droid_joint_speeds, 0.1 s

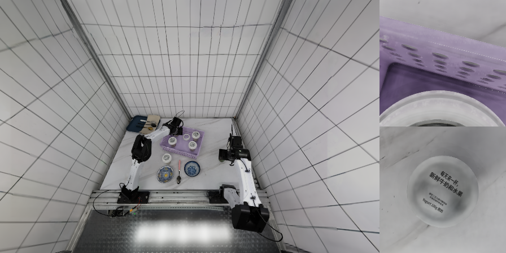R joints -7 57 55 -64 1 1, 220 -335 170, 39 -7 -92, -15 -99 0, 90. L joints -31 134 111 -38 -16 -25, 514 53 64, 54 -1 -84, -3 -100 -1, 84. Camera -127 -78 901, 64 0 -77, 0 -100 0

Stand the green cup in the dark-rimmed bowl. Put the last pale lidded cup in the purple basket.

[0.00, 0.00, 0.00, 0.00, 0.00, 0.00, 0.02, -0.07, -0.65, -0.28, -0.36, 0.04, 0.03, 0.03]
